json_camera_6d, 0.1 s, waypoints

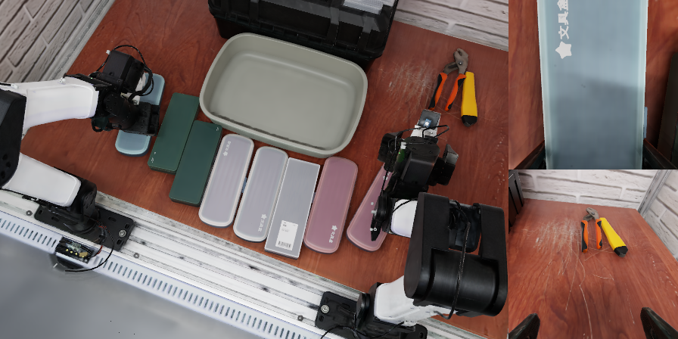R 350 -54 918, 47 -53 70, 88 33 -34, 88. L -268 -107 1017, 4 9 100, 99 13 -6, 74. Camera 898, 0 -41 -91
{"right": {"position": [0.350, -0.054, 0.918], "rotation": [0.053, -0.778, -0.626, 0.882, 0.331, -0.337], "gripper": 0.088}, "left": {"position": [-0.268, -0.107, 1.017], "rotation": [0.139, -0.987, 0.082, 0.989, 0.134, -0.056], "gripper": 0.074}}

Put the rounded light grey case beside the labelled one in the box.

{"right": {"position": [0.338, -0.044, 0.913], "rotation": [0.100, -0.820, -0.564, 0.873, 0.344, -0.345], "gripper": 0.088}, "left": {"position": [-0.273, -0.103, 0.999], "rotation": [0.148, -0.984, 0.100, 0.988, 0.142, -0.065], "gripper": 0.062}}
